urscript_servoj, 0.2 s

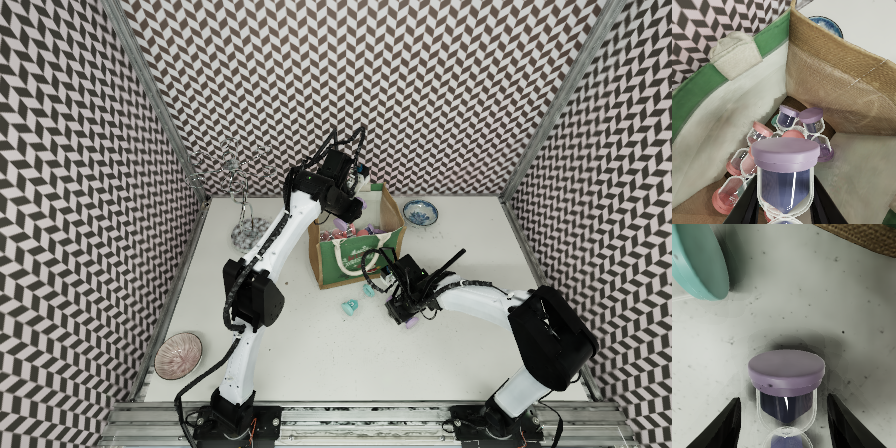R joints 35 95 53 -31 1 1, 277 -110 24, 24 15 -96, 56 -83 0, 57. L joints -28 126 136 -65 9 8, 467 23 228, 42 -41 -81, -65 -76 4, 35. Camera -112 62 883, 63 1 -77, 0 -100 -1
servoj([0.6050, 1.6632, 0.9247, -0.5329, 0.0097, 0.0205]) # right
rq_move(97) # right
servoj([-0.4955, 2.1905, 2.3721, -1.1261, 0.1580, 0.1465]) # left
rq_move(159) # left

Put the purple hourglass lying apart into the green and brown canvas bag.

servoj([0.6016, 1.6698, 0.9160, -0.5022, 0.0044, 0.0144]) # right
rq_move(96) # right
servoj([-0.5142, 2.3274, 2.4044, -1.0682, 0.1534, 0.0900]) # left
rq_move(207) # left
